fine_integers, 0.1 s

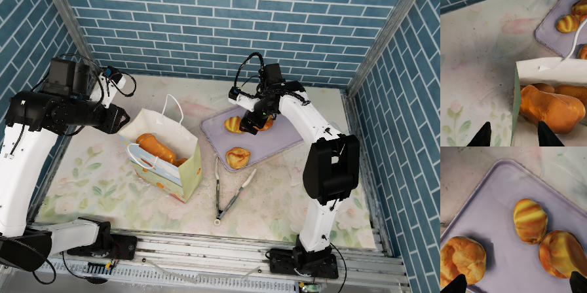R 427 -112 157, 30 38 -88, 91 -38 15, 90. L 273 242 316, 58 -22 -78, -36 -93 0, 44. Camera -154 -47 884, 53 2 -85, 8 -100 2
42655,-11223,15701,-23933,-16520,-7175,8979,27349,24240,31603,28122,-5297,9805,4355

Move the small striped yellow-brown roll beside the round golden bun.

44433,-10434,13270,-23530,-17723,-5781,8858,26884,24224,31488,28097,-5334,9620,4474
